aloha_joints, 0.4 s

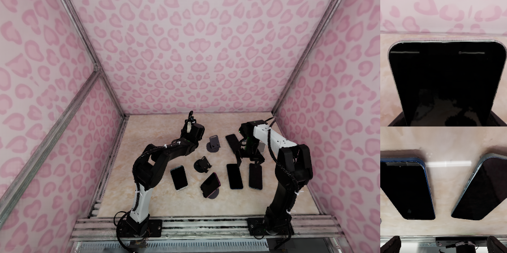R joints 11 109 86 -85 -4 12, 272 -242 91, -33 1 -94, -3 -100 0, 90. L joints -36 119 80 4 -33 -21, 505 58 107, 87 6 -50, 6 -100 0, 72. Camera -113 57 885, 64 1 -77, -1 -100 -2
[-0.623, 2.085, 1.402, 0.068, -0.574, -0.369, 0.79, 0.185, 1.905, 1.500, -1.491, -0.068, 0.205, 0.99]

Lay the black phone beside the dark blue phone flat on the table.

[-0.529, 1.909, 1.534, -0.417, -0.406, -0.391, 0.67, 0.185, 1.905, 1.500, -1.491, -0.068, 0.205, 1.00]
